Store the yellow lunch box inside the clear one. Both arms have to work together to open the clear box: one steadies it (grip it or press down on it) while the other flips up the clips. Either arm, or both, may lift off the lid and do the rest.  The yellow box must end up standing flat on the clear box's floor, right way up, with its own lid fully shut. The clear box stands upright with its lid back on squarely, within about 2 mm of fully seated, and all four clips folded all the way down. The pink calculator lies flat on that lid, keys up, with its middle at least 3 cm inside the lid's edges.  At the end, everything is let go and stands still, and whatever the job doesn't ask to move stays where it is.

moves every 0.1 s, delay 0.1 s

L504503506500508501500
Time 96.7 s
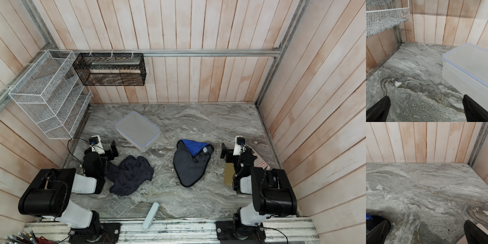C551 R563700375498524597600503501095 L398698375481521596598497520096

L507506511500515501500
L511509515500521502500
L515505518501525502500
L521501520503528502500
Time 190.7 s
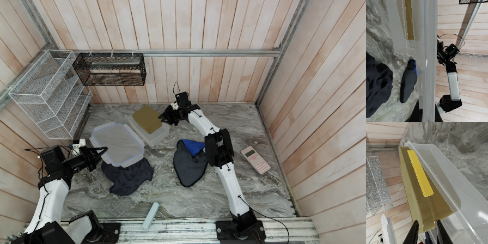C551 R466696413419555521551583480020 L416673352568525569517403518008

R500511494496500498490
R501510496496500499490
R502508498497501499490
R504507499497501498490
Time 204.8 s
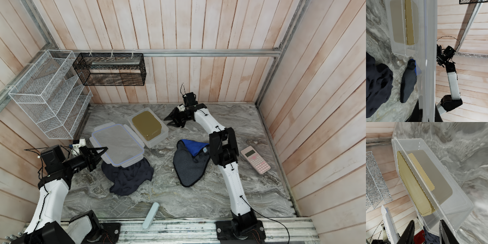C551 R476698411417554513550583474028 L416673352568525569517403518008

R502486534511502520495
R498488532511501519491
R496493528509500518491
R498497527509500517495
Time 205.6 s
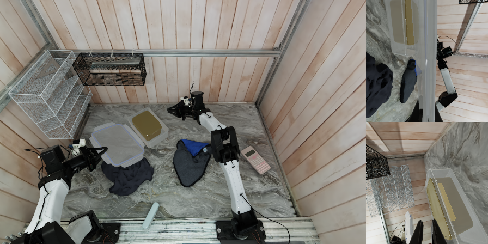C551 R477692427407525526522597485007 L416673352568525569517403518008

R500494515507499510500
R500494514507499509500
R501494513507500509500
R501494514507500508500
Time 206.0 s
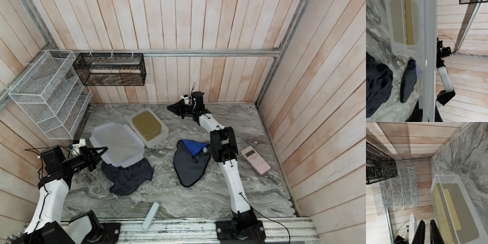C551 R477691431405517528514598489005 L416673352568525569517403518008

R502495511506500507500
R502497509505499505500
R503499505504499503500
R503500504504499502500
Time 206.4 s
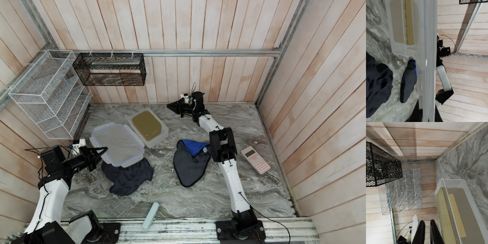C551 R476689433405511529509599492005 L416673352568525569517403518008

R503502504503499502500
R503502503503499502500
R503503503503499501500
R502503502
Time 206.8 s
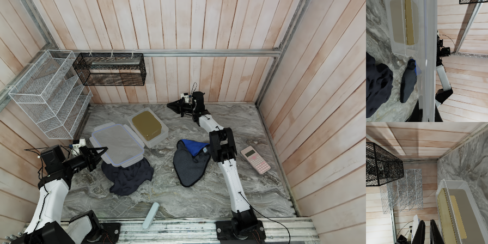C551 R477689434405510529508599493005 L416673352568525569517403518008

hold
R499498500
R499498499
hold
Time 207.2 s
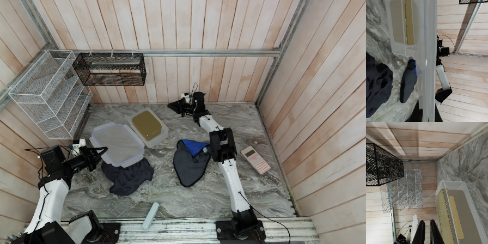C551 R477689434404509528508600495005 L416673352568525569517403518008

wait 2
L507503513
L513506526
L517508538
L510507534500498500493
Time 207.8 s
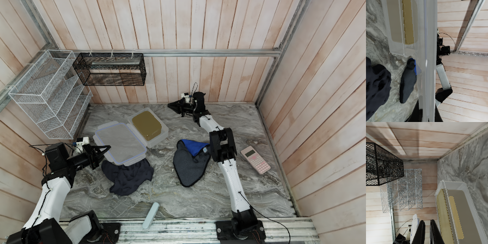C551 R477689434404509528508600495005 L420674355570525567517403518008

L507502537502496501493
L509496541505496501493
L513493547506496501493
L509488541507496501493
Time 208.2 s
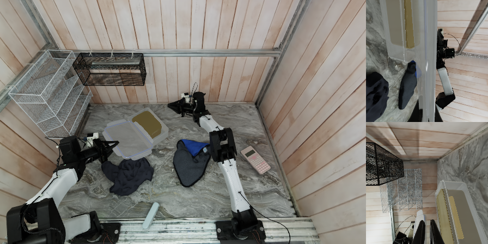C551 R477689434404509528508600495005 L425679365571527565517404522008

L507487542508496501493
L509489544508496501493
L515493548507497501493
L511494536505497500493
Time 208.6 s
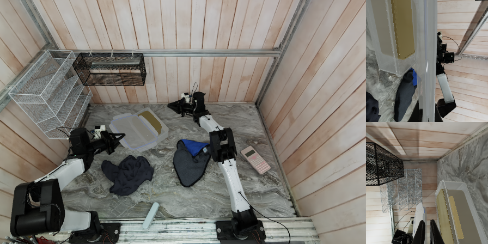C551 R477689434404509528508600495005 L430680376572526565517403520008

L509494536506496500493
L510494539506496500493
L512496543506497500493
L513500539505498500493
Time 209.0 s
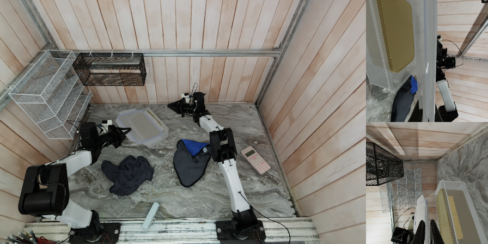C551 R477690434404509528508600495005 L435682386572525564517403519008

L509502533504497500493
L506501529504497500493
L504499523504497499493
L503498520504497499493
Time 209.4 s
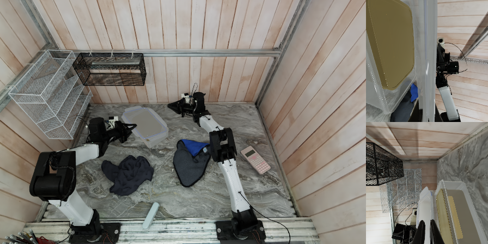C551 R477690434404509528508600495005 L439686394573526564517403519008

L502498517504497500493
L502498517504498500493
L502498516504498500493
L502499515504498500493
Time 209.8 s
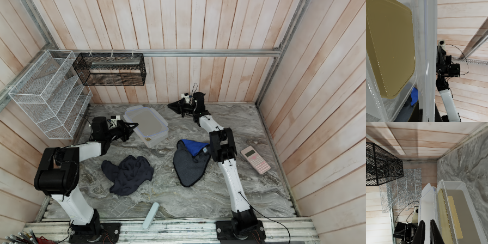C551 R477690434404509528508600495005 L440688397573525564517403519008

L502499514504498500493
L503499514504498500493
L502497513504498500493
L501495512504498500493
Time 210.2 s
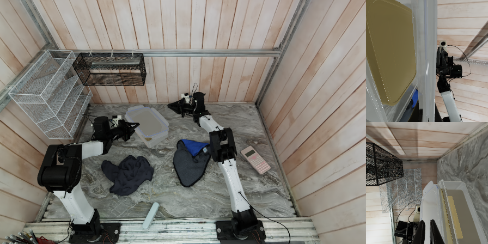C551 R477690434404509528508600495005 L441690399573525563517403519008

L500493510504497500493
L499493509504497500493
L499493509503497500493
L499494508503498500493
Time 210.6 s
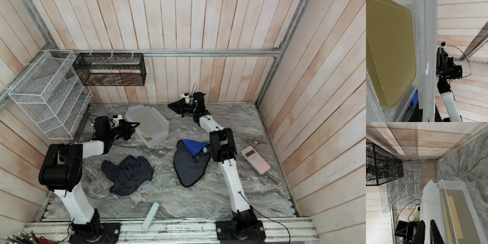C551 R477690434404509528508600495005 L441690400573525564517403518008

L500495507503498500493
L500497505
L500499502
hold
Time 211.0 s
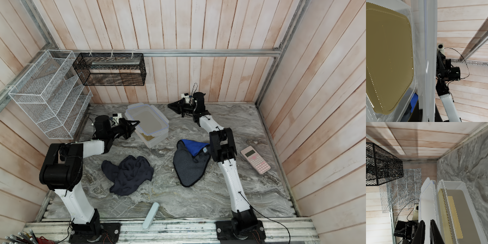C551 R477690434404509528508600495005 L441688401572523566517403516008

hold
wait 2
L500512499499500499493
L501523498
L501530499
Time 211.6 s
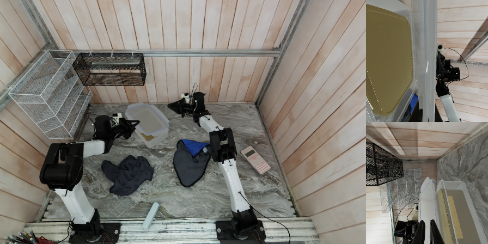C551 R477690434404509528508600495005 L441689402571522566517403515008

L502533498
L496517494500501499493
L490504490501501499493
L487502486
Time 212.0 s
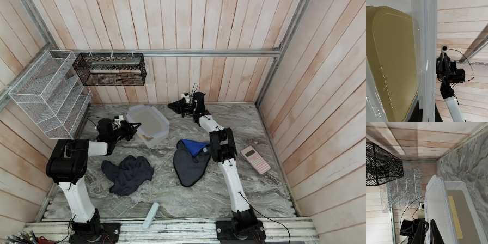C551 R477690434404509528508600495005 L441695403572521566516402514008

L486502484
L488501486499501500517
L491501488498501500517
L494500490498501500513
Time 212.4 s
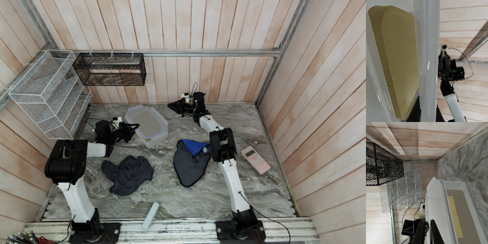C551 R477690434404509528508600495005 L439695401572520566515402513017

L496499491
L496499491
L496499491
L489498483498508500500
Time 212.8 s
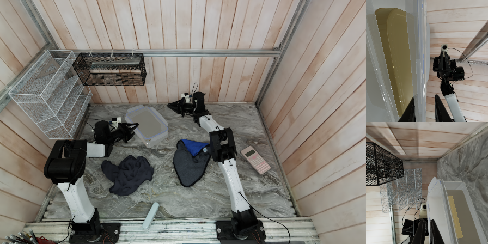C551 R477690434404509528508600495005 L438695401572520566515402513024

L483497476497514500500
L481507476500519497500
L484516477503522493500
L489523476503522491500
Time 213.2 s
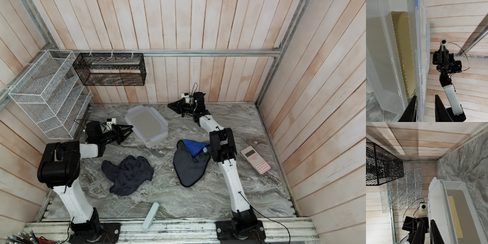C551 R477690434404509528508600495005 L431694396579519559515402512024

L490528473502521490500
R489501490500496500500 L492511476502515493491
R478503479500493500500 L495494480502510495491
R471503472501490500500 L497486484501507498494
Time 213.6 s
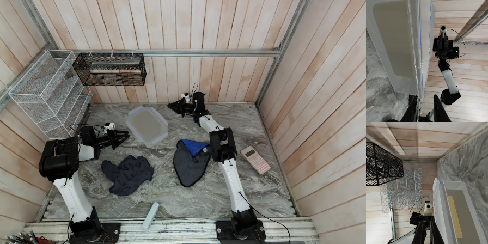C551 R477690434404510528508599494005 L426699390588511547508401508018

R471500474502490501500 L499487489501505499500
R476499480504493501500 L506487500501503500492
R485501488504497501500 L513492508500501500492
R492503493503499501500 L517494513
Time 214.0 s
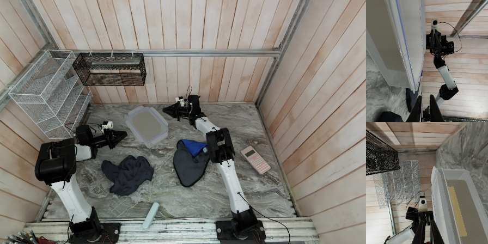C551 R470692427403510521509599492005 L425694387590508543507400504009

R493502496503500501500 L516494515499500500500
R492501496503500501500 L513499515
R491500495503500501500 L509504515
R490500495503499501500 L508510513497497500500
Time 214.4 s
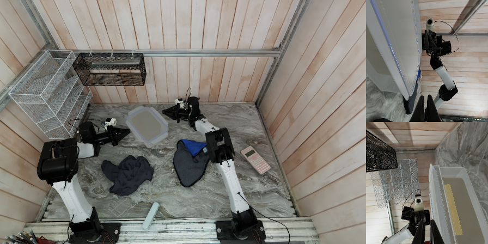C551 R470695426403511521509599492005 L429691390591508542508400502006

R490499495503499501500 L509513513496498500500
R491499496503500502500 L509517512495498499500
R492501496503500501500 L508518513495498499500
R492501496 L508517512496498499500
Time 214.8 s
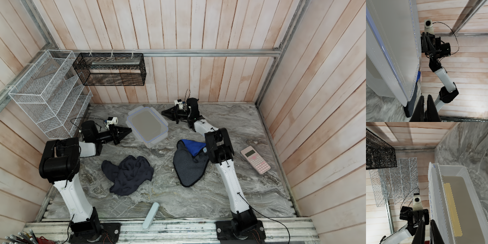C551 R468696425403510520509599493005 L431691391591508542508400502006

R492499497 L506514510496498500500
R493497498503500501500 L504511509497498500500
R494497498 L503511508497498500500
R494497498 L503511507496498500500
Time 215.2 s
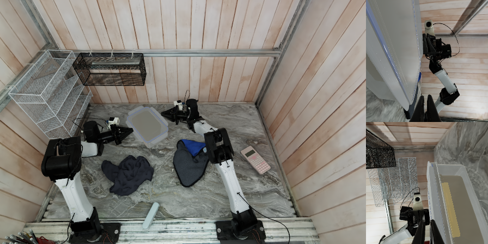C551 R468697424403510521509599493005 L432693392590508542508400502006

R494497498 L503511507496498500500
R495497498 L503511507496498500500
R496498499 L503511505496499499500
L501509503497499499500
